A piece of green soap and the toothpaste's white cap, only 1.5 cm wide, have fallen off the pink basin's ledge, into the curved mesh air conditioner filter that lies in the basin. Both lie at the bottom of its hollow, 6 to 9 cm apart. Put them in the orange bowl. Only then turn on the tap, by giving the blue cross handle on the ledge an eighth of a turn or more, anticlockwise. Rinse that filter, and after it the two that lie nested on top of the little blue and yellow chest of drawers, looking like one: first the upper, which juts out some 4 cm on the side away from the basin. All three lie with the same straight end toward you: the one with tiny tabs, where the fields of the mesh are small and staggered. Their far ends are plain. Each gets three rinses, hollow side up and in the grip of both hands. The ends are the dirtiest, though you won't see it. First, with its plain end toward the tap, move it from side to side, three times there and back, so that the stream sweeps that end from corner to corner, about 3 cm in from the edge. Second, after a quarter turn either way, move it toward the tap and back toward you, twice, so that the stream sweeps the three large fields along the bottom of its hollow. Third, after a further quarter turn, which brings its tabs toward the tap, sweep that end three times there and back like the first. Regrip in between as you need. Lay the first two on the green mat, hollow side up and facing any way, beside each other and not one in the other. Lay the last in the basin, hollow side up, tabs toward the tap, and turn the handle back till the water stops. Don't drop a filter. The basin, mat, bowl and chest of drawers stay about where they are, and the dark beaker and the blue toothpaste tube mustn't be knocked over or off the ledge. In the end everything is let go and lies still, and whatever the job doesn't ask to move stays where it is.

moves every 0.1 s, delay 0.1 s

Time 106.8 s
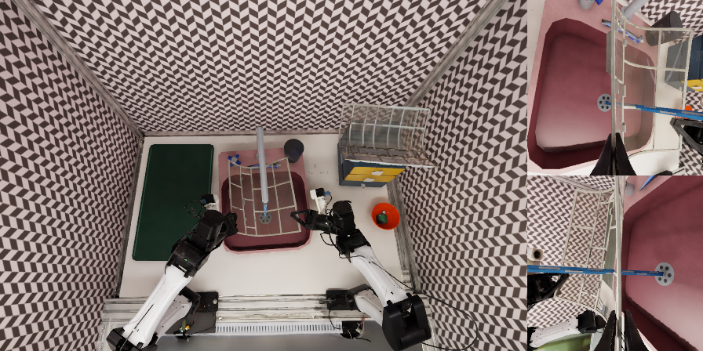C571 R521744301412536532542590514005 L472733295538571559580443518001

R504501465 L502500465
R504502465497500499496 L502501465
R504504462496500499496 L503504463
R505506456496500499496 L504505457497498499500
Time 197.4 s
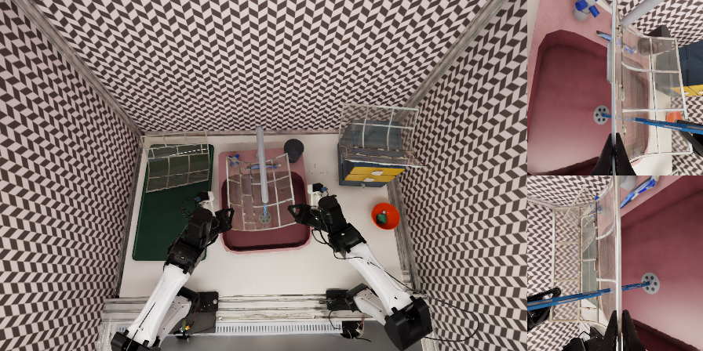C571 R519740306430556545563578501002 L469736301545561565574434511000

R504505462497501500499 L502506461498500502500
R506509454496501500499 L503510453496500502500
R505507464496501500499 L502507462497500502500
R505507464496501500499 L502508463496500502500
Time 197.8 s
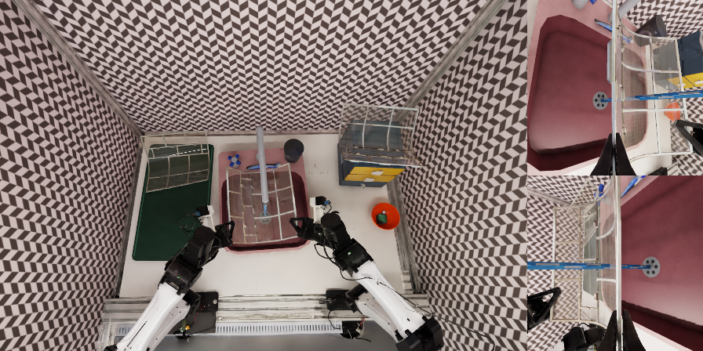C571 R520739295430555546563578503002 L470735289545560566574434510000

R505509462495501500499 L503510460496500502500
R506510454495501500499 L503511452496500502500
R504509464496501500499 L501510462496500502500
R504509465496501500499 L501510463496499502500
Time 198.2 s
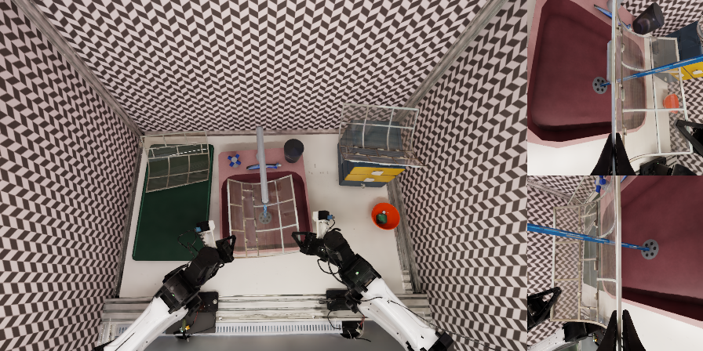C571 R521738283430555546562578503002 L472734277546560566574433509000

R504510463495501500499 L502509461496499502500
R506511456495502500499 L503509454496499502500
R504510466496502500499 L501508465497499501500
R500509497496502500499 L496507495497499501500
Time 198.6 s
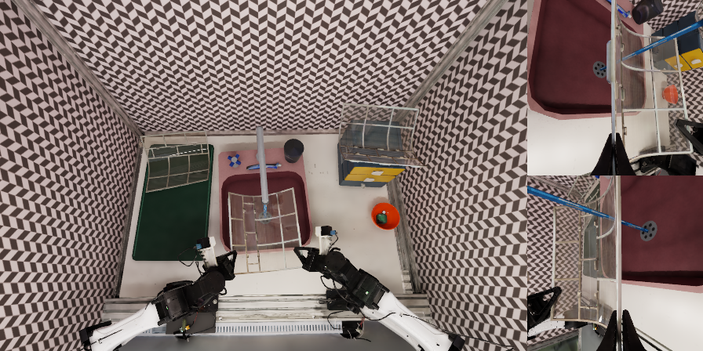C571 R523739270430555545563578502002 L473735265546560565574433509000

R495505524497502501499 L492505522497499501500
R491503540 L491504537
R494500532 L495502529
R496498534 L497500531
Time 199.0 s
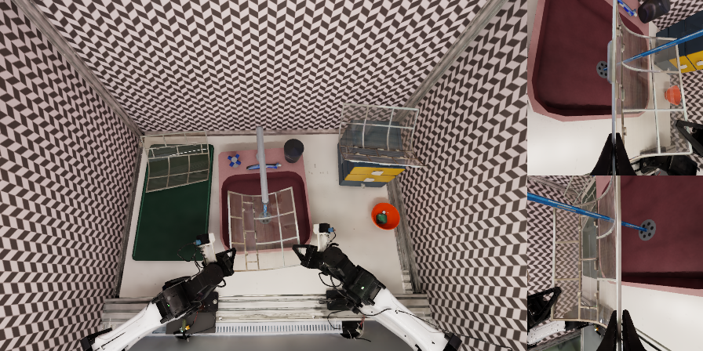C571 R521741276429557543562578499002 L472736270545563563574434513001

R497498536 L498498535
R495497544 L497497542502502501500
R496496535 L498496532503502501500
R496494535503500501499 L498493533504502501500
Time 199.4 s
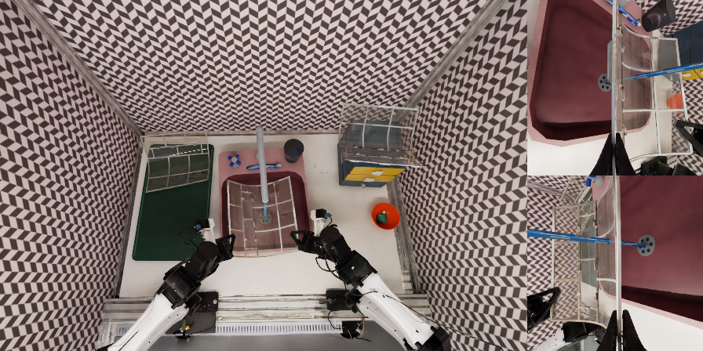C571 R520743287430558542563577497002 L470738281545564562574434514001

R495492539504500502499 L496492536504502501500
R492490546504500502499 L494491543504502501500
R494491537504500502499 L496491534504502501500
R494490536504500502499 L496492534504502501500
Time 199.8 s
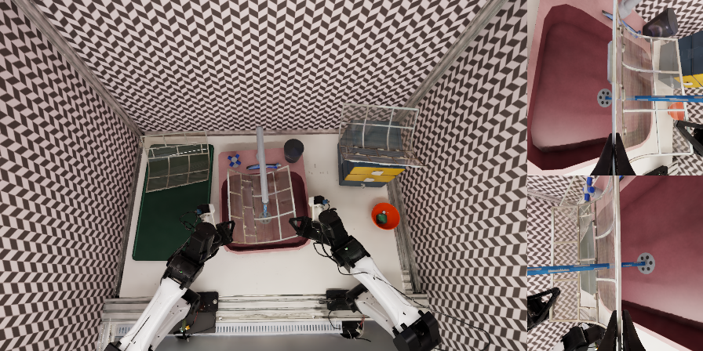C571 R519743298431559542564577497002 L469739293545564562574435514000

R494490539504500502499 L496491536504502501500
R493490548504500502499 L495491544503501502500
R494492538503500502499 L496493534503501502500
R498492507503500502499 L500494504503501501500
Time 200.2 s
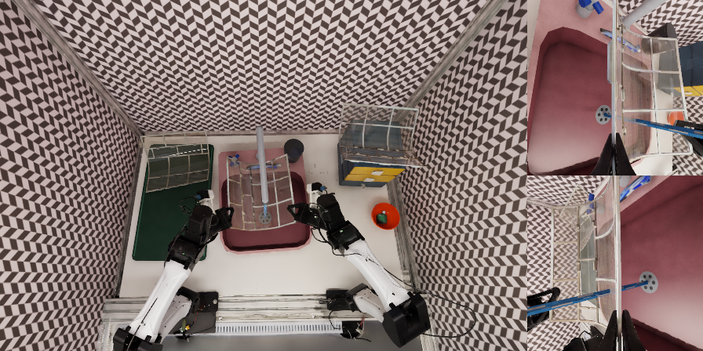C571 R518743310431559542563577497002 L468738305545564562574434514000

R500492479503500502499 L503494476503502501500
R503494463503500502499 L504495460
R505497467 L502498464
R505500466 L502502464
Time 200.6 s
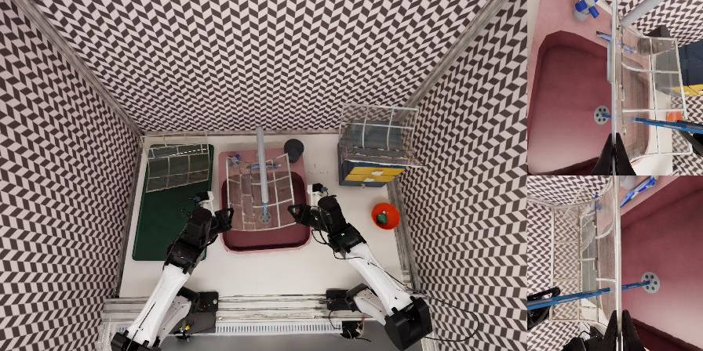C571 R518740306430556544563578500002 L469736301545561565574434511000

R504505463 L503507461497499502500
R506507455497501500499 L504509453496499501500
R504506465497501500499 L502507462497499501500
R504506465497501500499 L501508462496499501500
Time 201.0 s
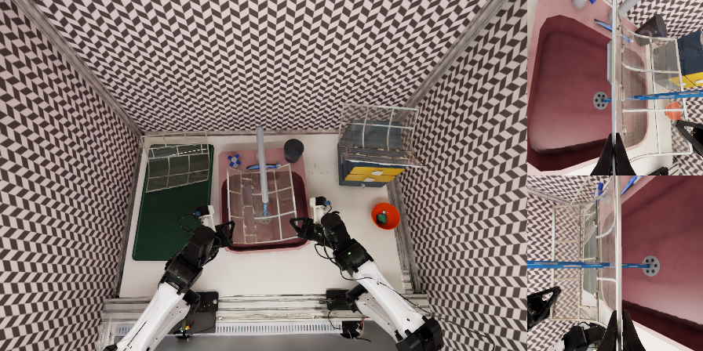C571 R520739294430555545562578502002 L470735289545560566574434509000

R504508463496501500499 L503510460496499502500
R506509457495502500499 L504511455495500502500
R504508465496502500499 L502509463496500501500
R503509471496502500499 L501509469496500501500
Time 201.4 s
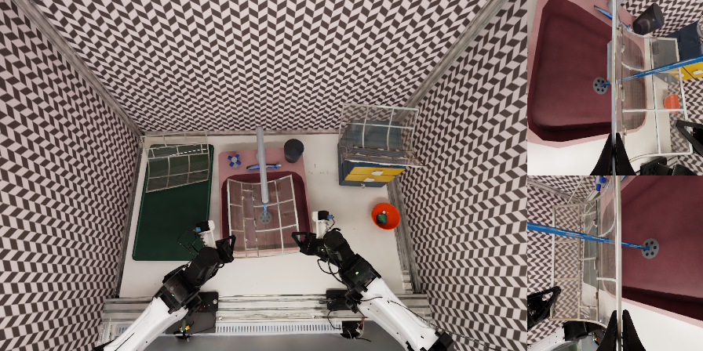C571 R521738283430555545563578503002 L471734277545560566574434509000

R503510475496502500499 L501509472496499501500
R504509476496502500499 L501509473496499501500
R503509480496502500499 L501508477497499501500
R502508484496502500499 L499507481497499501500
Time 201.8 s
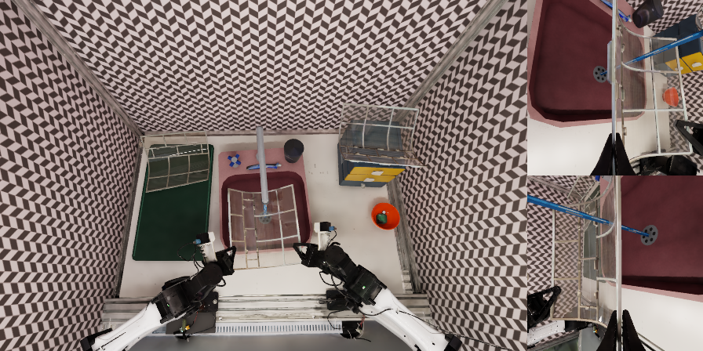C571 R522739274430555545563578502002 L472734269546560566574434509000

R501508488497502500499 L499507485497499501500
R501508489497502500499 L499506487497500501500
R501507490497502500499 L499505488
R500506491 L499505488
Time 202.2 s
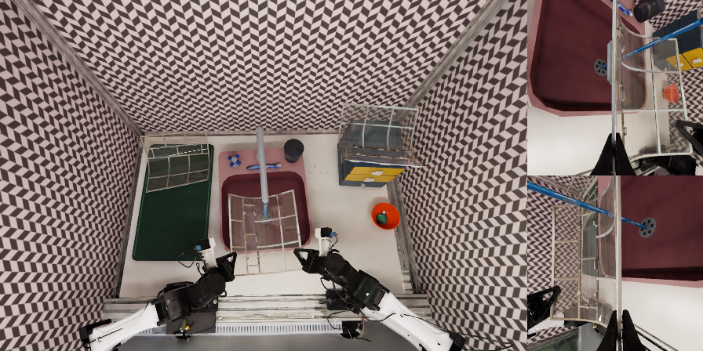C571 R523739270430556544563578501002 L473735265546561565574433510001

R500506491 L499504487
R500505493 L499503490
R499505496 L498503493
R499505499 L497503496
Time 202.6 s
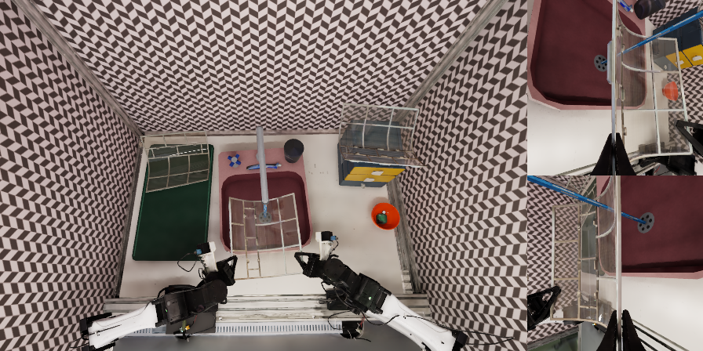C571 R523739267430557544564577501002 L473736262546561565574433511001

R499505500 L498502496
R498505500 L498502497
R498505500 L498502497
R499504500 L498502497
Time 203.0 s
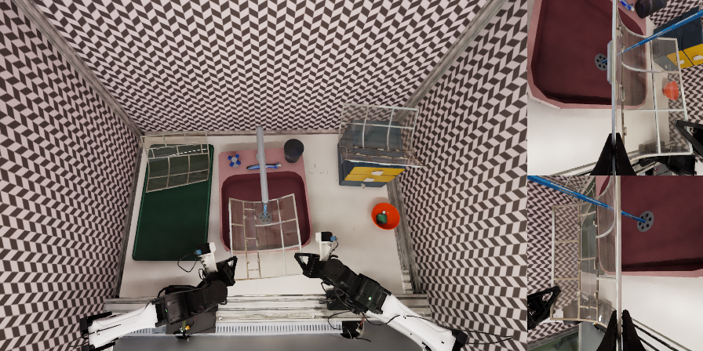C571 R523740267430557543563577500002 L473736262546561564574433511001

L499501498
hold
R500500502
R501499502
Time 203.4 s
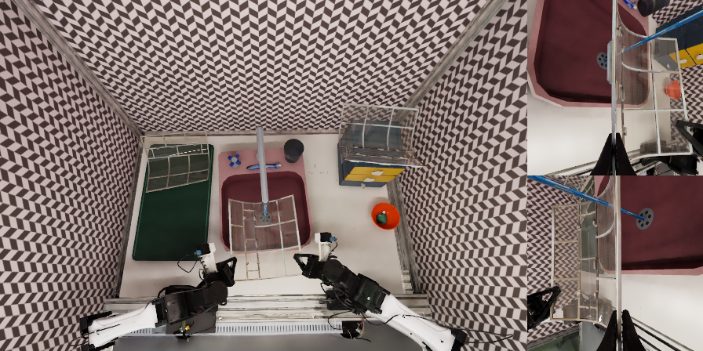C571 R523741267430557543563578499002 L473737261545562564574434512001

R501499502
R501499502
R501499502
R501499502
R501500502
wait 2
R500500501501500500540
R500500501501500500540
R500501499500499500536
R501504496499498498511 L502495503501497496500
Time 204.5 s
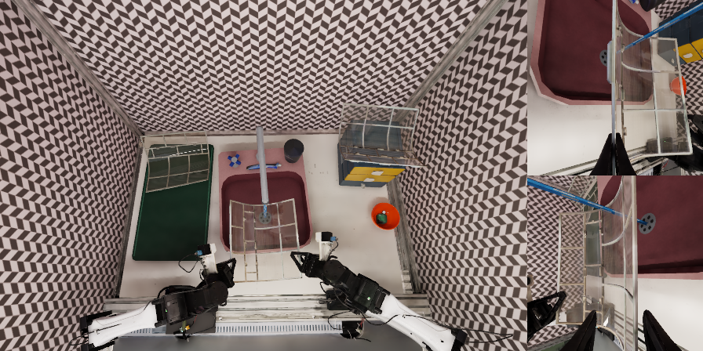C571 R522739268430555546561579499043 L472738260545565562577437509001

R501506495498497498506 L502494504501496495500
R501506496498497498500 L502494504501496495500
R501506496498497498500 L502494504501496496500
R501506495499497498500 L502494504501497496500
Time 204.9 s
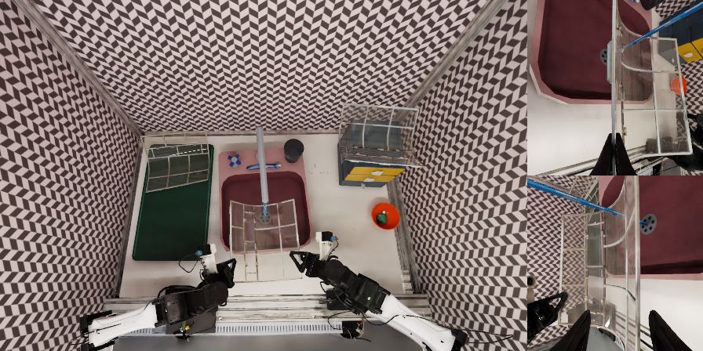C571 R522739268430554546561579499051 L472738260545564562577437510001

R505501492499498498500 L501496503501498498500
R510497490 L501497502
R519487485 L500498501
R525478480
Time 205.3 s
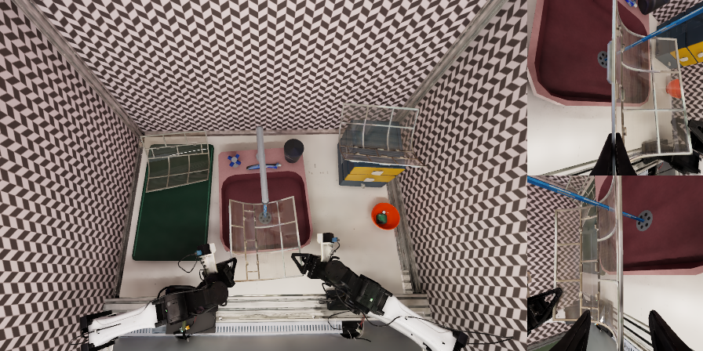C571 R525740266430556544562578499051 L473737261545563563575435511001

R521478484
R518480489 L499500501500502500500
R516489492499503498500 L498500502501503500500
R513493495516490488500 L497502504501508499500
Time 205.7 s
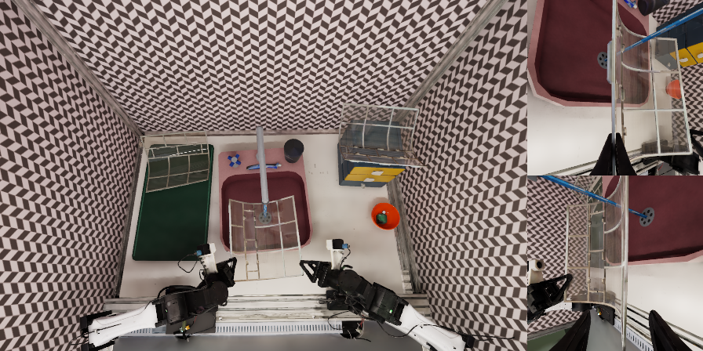C571 R530734260428555543561579501051 L473736261545563564575435511001

R509490498534477479500 L496505505501512499500
R505491502549466472500 L496511506501518500500
R502490502557460468500 L500516504501524502500
R501490503561457466500 L504516503502529502500
